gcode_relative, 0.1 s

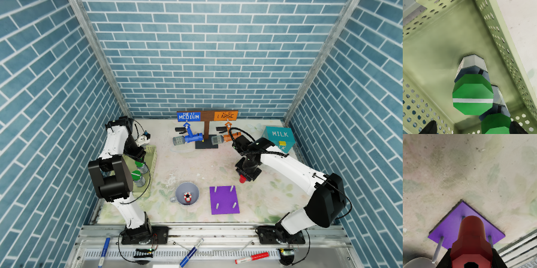R 225 -150 145, 1 2 -100, -71 -71 -2, 36. L 328 388 144, 1 0 -100, -51 -86 0, 68. Camera -128 61 883, 64 -1 -77, 0 -100 1

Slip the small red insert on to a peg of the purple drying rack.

T1 G91 G1 X-3.4 Y11.0 Z1.4 A0.1 B-0.1 C0.8 S0.0
T2 G91 G1 X0.0 Y0.0 Z0.0 A0.0 B0.0 C0.0 S67.8
